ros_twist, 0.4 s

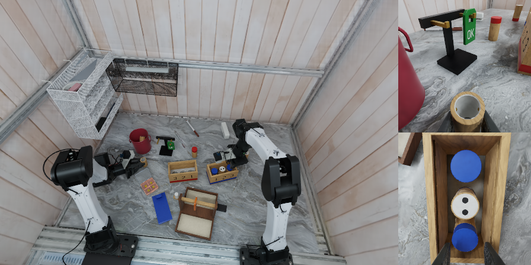R 366 -164 97, -8 23 -97, 94 34 0, 34. L 368 284 36, 58 -77 -24, -80 -60 -1, 29. Camera -106 -41 880, 64 4 -77, 9 -100 2

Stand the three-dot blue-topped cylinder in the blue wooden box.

right_twist: {linear: {x: -0.033, y: 0.100, z: 0.033}, angular: {x: -0.57, y: -0.20, z: 0.00}}
right_gripper: {position: 0.035}
left_twist: {linear: {x: 0.000, y: 0.000, z: 0.000}, angular: {x: 0.00, y: 0.00, z: 0.00}}
left_gripper: {position: 0.018}
